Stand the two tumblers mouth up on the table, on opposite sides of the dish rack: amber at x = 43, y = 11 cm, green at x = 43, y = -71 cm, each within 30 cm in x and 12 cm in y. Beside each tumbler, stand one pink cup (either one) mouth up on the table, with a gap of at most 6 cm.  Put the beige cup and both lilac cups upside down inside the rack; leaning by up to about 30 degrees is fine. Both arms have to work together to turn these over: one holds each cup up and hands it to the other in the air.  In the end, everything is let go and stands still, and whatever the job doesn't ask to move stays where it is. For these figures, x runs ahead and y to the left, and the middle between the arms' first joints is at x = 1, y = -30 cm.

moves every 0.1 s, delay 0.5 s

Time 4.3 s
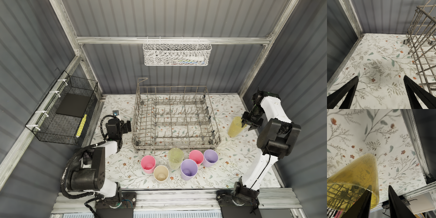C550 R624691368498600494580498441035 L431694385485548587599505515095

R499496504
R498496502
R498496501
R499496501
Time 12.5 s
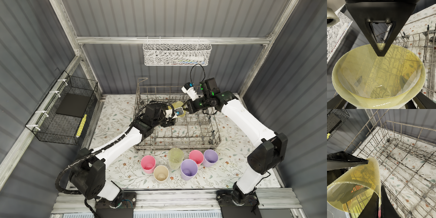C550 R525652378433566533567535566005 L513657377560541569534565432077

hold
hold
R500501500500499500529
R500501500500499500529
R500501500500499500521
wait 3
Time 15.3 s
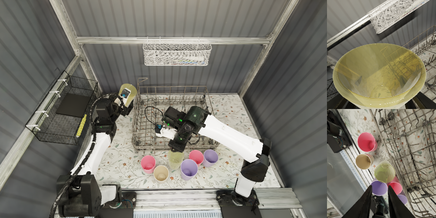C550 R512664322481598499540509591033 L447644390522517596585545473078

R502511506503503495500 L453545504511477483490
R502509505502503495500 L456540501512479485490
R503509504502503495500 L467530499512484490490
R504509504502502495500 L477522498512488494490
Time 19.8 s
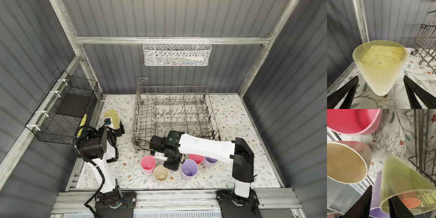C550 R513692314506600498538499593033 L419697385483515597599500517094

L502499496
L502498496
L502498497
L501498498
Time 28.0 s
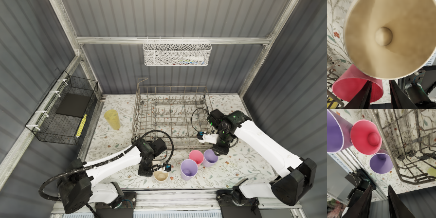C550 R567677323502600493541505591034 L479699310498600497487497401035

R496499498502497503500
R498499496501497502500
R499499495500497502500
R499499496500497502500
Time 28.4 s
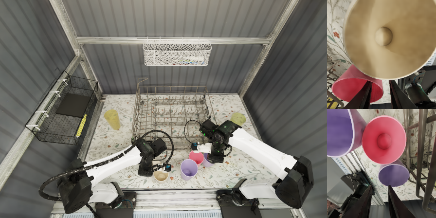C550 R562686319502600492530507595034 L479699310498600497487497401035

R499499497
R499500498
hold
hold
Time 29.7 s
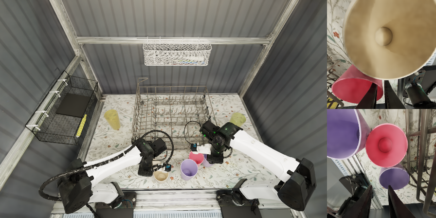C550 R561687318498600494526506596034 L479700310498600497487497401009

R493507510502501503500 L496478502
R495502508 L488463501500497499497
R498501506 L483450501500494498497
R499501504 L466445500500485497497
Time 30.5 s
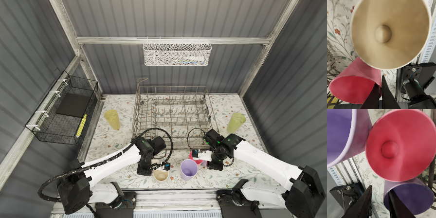C550 R560698316486599497524506597034 L477695311498600496490496401004

R499498502 L458466529502475495497
R500498502 L462470543503476494497
R499498501 L463475551504477494497
R499498501 L465487557503477495497
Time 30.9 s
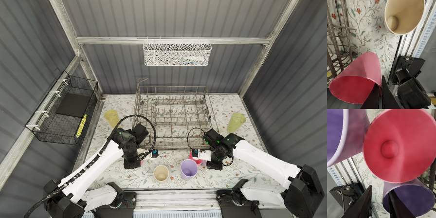C550 R560698316487599496525507597034 L463680314504600498518497402004

L466496559503478496497
L470510560502479498497
L473520562502479500497
L480530562501480503497
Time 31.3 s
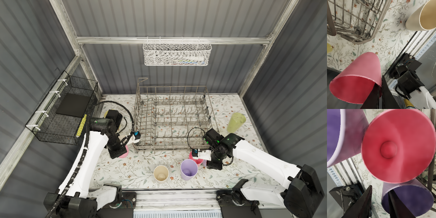C550 R560698317486599497525506597034 L447670324508600501551497414004

L484537563500480506497
L487541558501483508497
L489543552502484509497
L492537540504489508497
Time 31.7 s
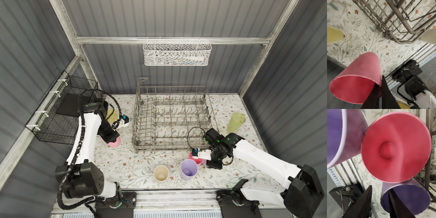C550 R560698317486599497525506597034 L436672341511599499570492429004

L493532530505492507497
L494525519504495505497
L495520513504497504497
L496512511503498503497
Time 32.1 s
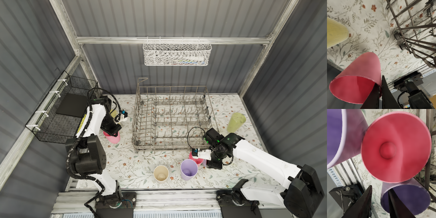C550 R560698317486599497525506597034 L433685354509599494581489443004

L496506510503499503497
L497502509503500503497
L497502507502500502497
L497502506
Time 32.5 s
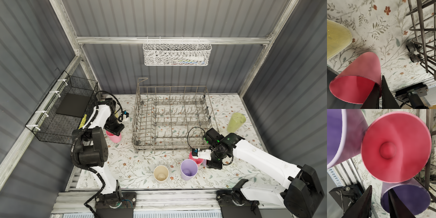C550 R560698317486599497525506597034 L432696361505600494586493450004

L497501505
L498501505
L498500504
L499500504
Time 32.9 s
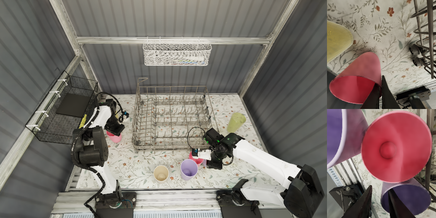C550 R560698317486599497525506597034 L432699363504600496587495451004

L499500503
L499500503
L500499503
L500499502
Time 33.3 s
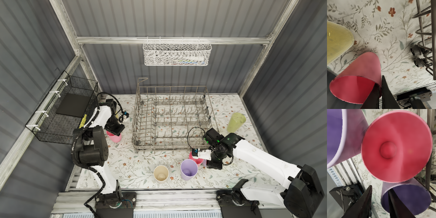C550 R560698317486599497525506597034 L431700363503600497587495451004

hold
hold
hold
R500500500501500500466 L500499499500500500540
R500500500501500500466 L500499500500500500540
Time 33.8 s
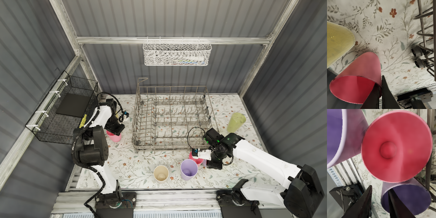C550 R560698317486599497525506597034 L431700364502600497587496451004

R500500500500500500487 L500499499500500500540
L500499499500500500540
L500499499500500500540
L500499499500500500525
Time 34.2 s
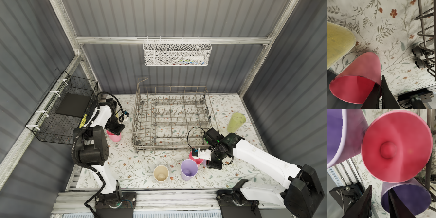C550 R560698317486599497525506597023 L431700364502600497587497451011

L500499499500500500509
hold
hold
hold
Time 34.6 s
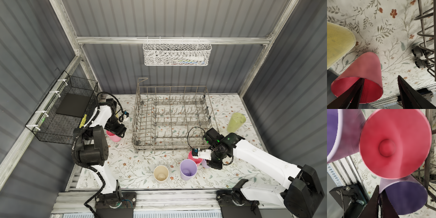C550 R560698317486599497525506597005 L431700364502600497587497451078

hold
L500488500
L500477500
L503461493500499498500
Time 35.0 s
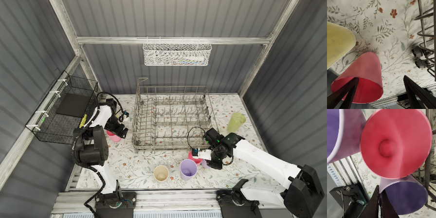C550 R560698317486599497525506597005 L431700364502600497587497451094

L507453484500498495500
R504492498 L517449461500495486500
R507482496 L527446443501493478500
R512465491501500502496 L540450432501490470500
R515449487503501504496 L551458427500488465500
R513437478507502512496 L568467436498487460500
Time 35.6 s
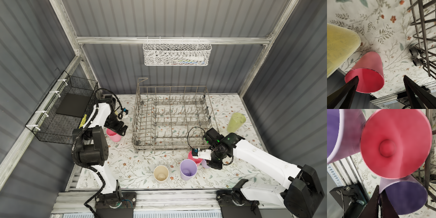C550 R560698317486599497525506597005 L431693366502600499587497451094

R511433469509502517496 L579469445498485457500
R496438465509500525496 L586469453497484455500
R480444467509498531496 L590467457496484453500
R461453473507496538496 L588465459493485450500
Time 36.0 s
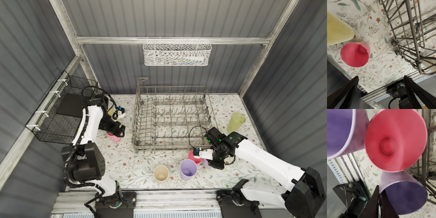C550 R562693316485599498526506596005 L437677351519598505589485456094

R449456478507494544496 L584464462491486447500
R439460485506492549496 L571463466488489447500
R435461489505491552496 L560461469487493448500
R435457493505490553496 L546458475487498452500
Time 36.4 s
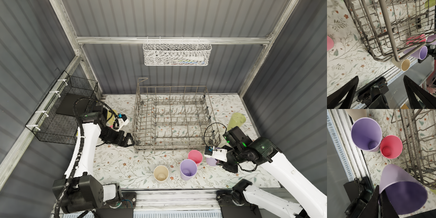C550 R563673309466593512527497596005 L458669333552585509582453468094

R437450495506489555496 L537456476487503456500
R444443496507489554496 L527455480489506462500
R450439495508489553496 L519457481491508467500
R460435494508490549496 L512462484495507474500
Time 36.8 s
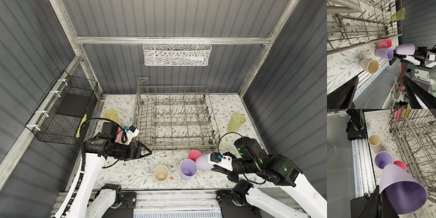C550 R551665300432572514520500598005 L481663317583555511556419483094

R468434492509491547496 L507467486498507480500
R478438493508494540496 L504473490501505486500
R487444494508496534496 L502480494503504491500
R495450497507498527496 L501487496504503495500
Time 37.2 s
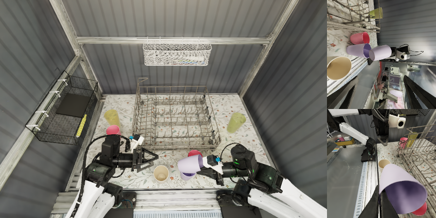C550 R534663297407538505508507599005 L492656308598521507521402497094

R500457499506500520496 L500492496505502496500
R502466499505501515496 L500495496505502497500
R503474499504501511496 L500496497505502498500
R503478499503501509496 L500496497505502498500
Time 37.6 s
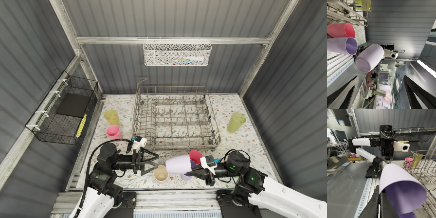C550 R524657295400507496496506600005 L494649305600504502504400504094

R503481500503501508496 L500497498504501499500
R502484500502501507496
R502488500502501505496
R501493500501501503496
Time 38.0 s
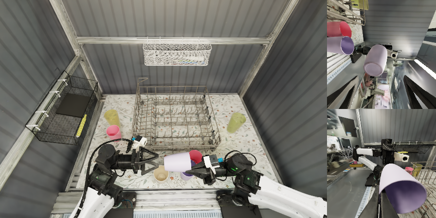C550 R522650295400494494494502600005 L494647304600501501501400504094

R500497501
R500500502
R499501503
R499502502
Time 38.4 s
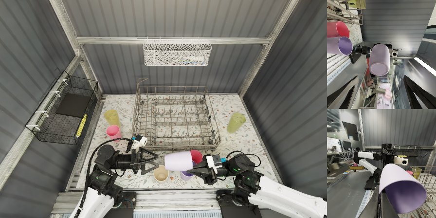C550 R523646294401488494494499600005 L494646304600500500500400501094

R499502502
R499502501
R500502501
hold
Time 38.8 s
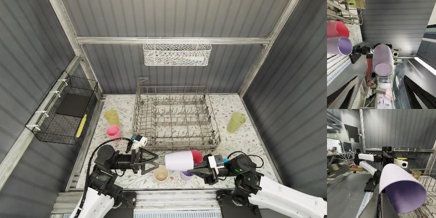C550 R523645294401486494494498600005 L494646303600499500499400500094

hold
hold
hold
hold
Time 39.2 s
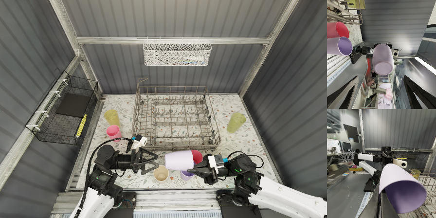C550 R523645294401486495495498600005 L494646303600499500499400499094

hold
hold
R499501499
hold
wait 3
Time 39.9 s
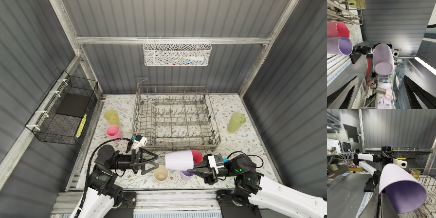C550 R523645294401486495495498600005 L494646303600500500500400500094

hold
L505499500500499500500
L511499501500498500500
L522499503500496500500
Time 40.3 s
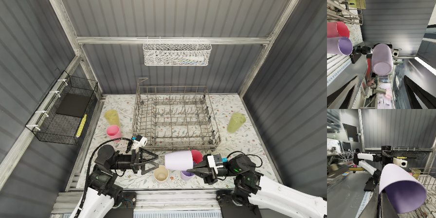C550 R523645294401487495495499600005 L494646303600500500500400500094

L529498508500493500500
L535497514501491500500
L536494519502489499500
L530489520504489497500
R501498499 L523484519505490496500
R501496499 L513484516505492496500
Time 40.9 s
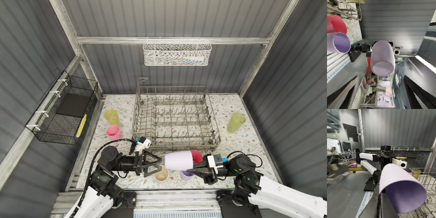C550 R523645294401487495495499600005 L498647301600500496500400500094

R501495499 L506484512504494496500
R501495499 L502485509504495496500
R501495499 L501486507504496496500
R501496499 L501486505503497496500
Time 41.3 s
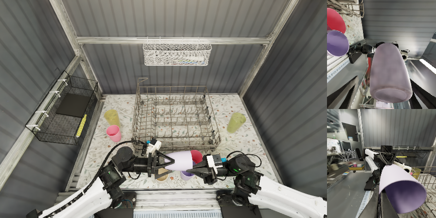C550 R523646295401488495495500600005 L509650300600504497504400504094

R501497499 L501487505503498497500
R501498499 L501488504502498497500
R500499500 L501491502502499498500
R499502500 L500494501
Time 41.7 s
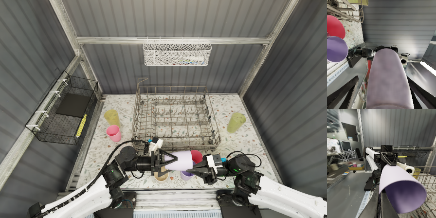C550 R523646295401488495495500600005 L512650303600504502504400503094

R499503501 L500496500
R499504501 L500497499
R499503501
R499504501
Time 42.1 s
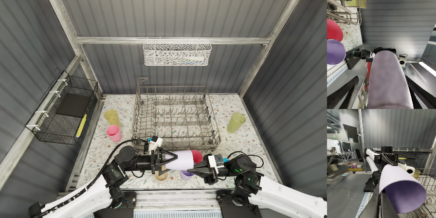C550 R523644294401485495495498600005 L512648304600502504502400501094

R499503501
R499503501
R499503501
R500502501
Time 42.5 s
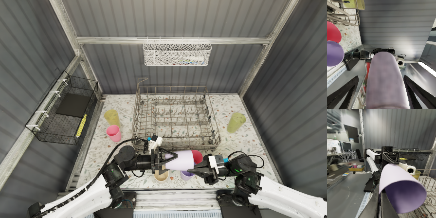C550 R523644294401485494495498600005 L513646304600501505501400500094

hold
hold
hold
hold
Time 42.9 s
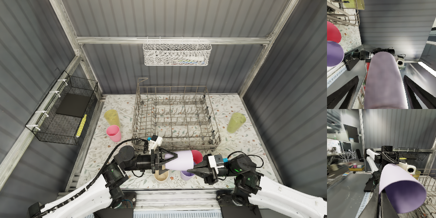C550 R523644294401486494495498600005 L513646304600501505501400500094

hold
hold
L500501500500500500460
L500501500500500500460
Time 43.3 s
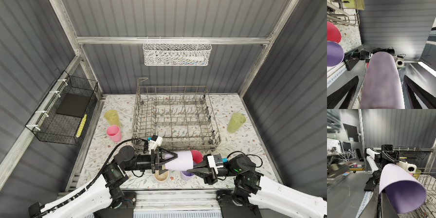C550 R523645294401487494494499600005 L513646304600501505501400500094

L500501500500500500460
L500501500500500500460
L500501500499500500460
L500501500499500500460
hold
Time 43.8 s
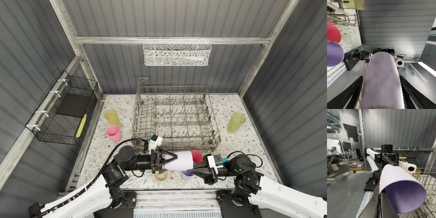C550 R523645294401487494494499600005 L513646304600501505501400500076

hold
hold
hold
R500499499500500500530
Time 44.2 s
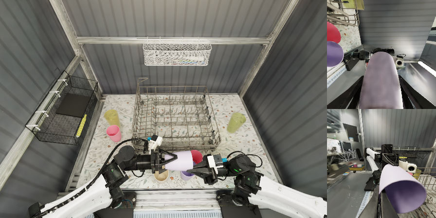C550 R523645294401487494494499600005 L513646304600500505500400499070

R500499499500500500530
R500499500500500500521
R499502502
R498504501
R498504500
R507503501
R517502503
R530504503500500497500 L499501505501499504490
